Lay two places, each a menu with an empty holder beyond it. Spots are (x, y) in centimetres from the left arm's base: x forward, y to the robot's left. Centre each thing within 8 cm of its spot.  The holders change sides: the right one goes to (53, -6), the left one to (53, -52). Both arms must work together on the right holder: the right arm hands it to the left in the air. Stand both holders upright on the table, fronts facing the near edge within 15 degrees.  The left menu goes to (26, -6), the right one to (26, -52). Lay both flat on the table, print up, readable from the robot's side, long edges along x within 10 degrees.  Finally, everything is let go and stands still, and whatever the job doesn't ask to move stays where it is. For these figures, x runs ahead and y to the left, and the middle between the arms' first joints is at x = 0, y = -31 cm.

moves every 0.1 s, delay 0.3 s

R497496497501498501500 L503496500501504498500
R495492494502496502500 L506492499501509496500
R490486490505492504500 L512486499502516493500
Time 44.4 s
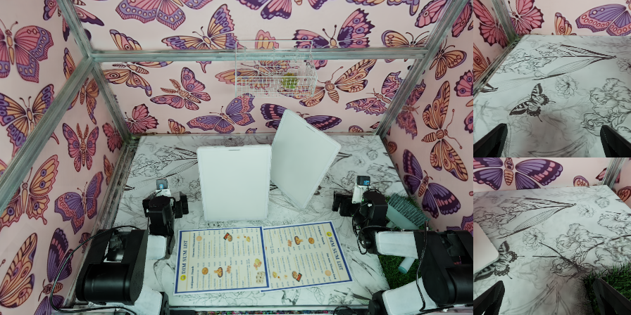C550 R597700379506545589600502493091 L437700376481540590598507518090

R487482486506489506500 L515481498504521491500
R484482485507487507500 L520481497504525490500
R482481486507485508500 L524483496503528490500
R480483488507484508500 L527484496503530490500
R479483489507484508500 L528483497503530489500
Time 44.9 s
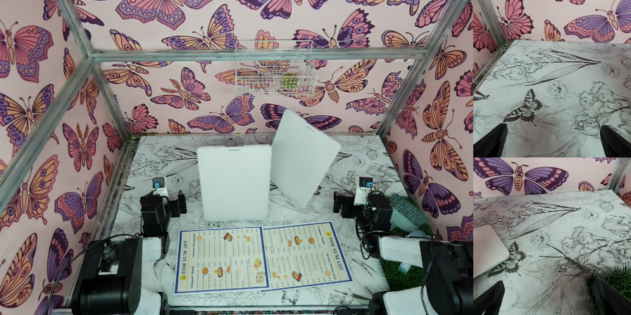C550 R595696376499541591600506499091 L438696376494538592600500506090

R477483491508484508500 L528480499505531489500
R477483492508484508500 L527477499506531489500
R478483494509484508500 L526480498506531489500
R479483495510484509500 L526485496505530489500
R479484496510484509500 L526488495505530489500
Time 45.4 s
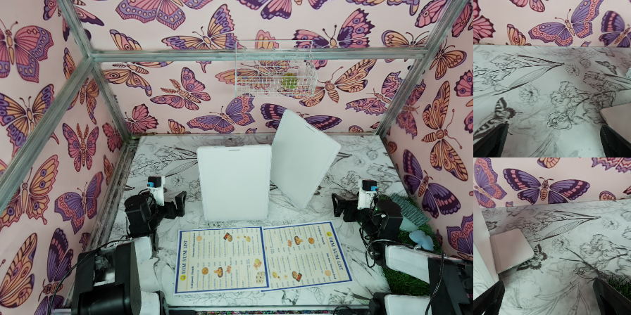C550 R590691372480533592598514516091 L444691374527533590596486476090

R479487497509484509500 L525488495506530489500
R479487498509484509500 L522485495508530489500
R480486499510484509500 L521483495509529489500
R481486499510485508500 L519482495510528490500
R483486500509486507500 L517483494509525491500
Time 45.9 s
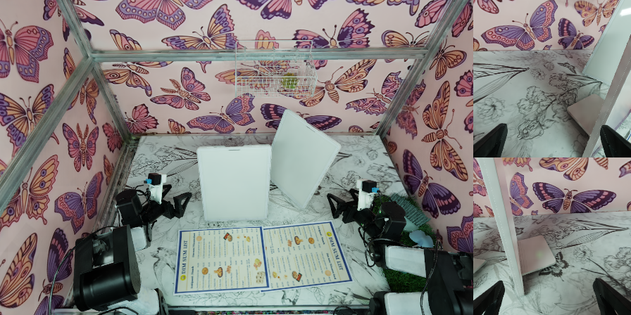C550 R583687372462522590592521534091 L452689373559524577580472447090

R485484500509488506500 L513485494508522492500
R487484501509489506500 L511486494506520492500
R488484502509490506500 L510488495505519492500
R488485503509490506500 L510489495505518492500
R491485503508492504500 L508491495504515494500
